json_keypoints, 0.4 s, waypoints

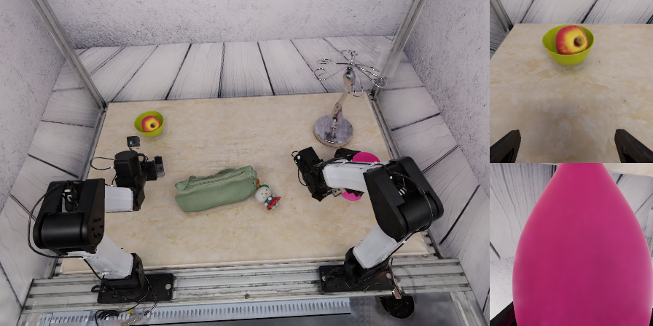R 285 -369 157, 38 -92 -11, 93 38 1, 85. L 394 326 86, 87 10 -48, 9 -99 -6, 86. Camera -186 -5 892, 56 -1 -83, -4 -100 -2
{"right": {"points": [240.2, -258.2, 169.5, 237.0, -388.4, 156.0, 334.0, -348.8, 157.3]}, "left": {"points": [289.5, 313.4, 143.7, 398.4, 273.4, 82.6, 389.2, 378.4, 88.6]}}

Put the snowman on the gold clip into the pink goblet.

{"right": {"points": [235.8, -258.8, 159.5, 232.4, -389.2, 147.0, 330.0, -348.9, 145.4]}, "left": {"points": [289.6, 313.5, 143.8, 398.4, 273.5, 82.7, 389.2, 378.5, 88.8]}}
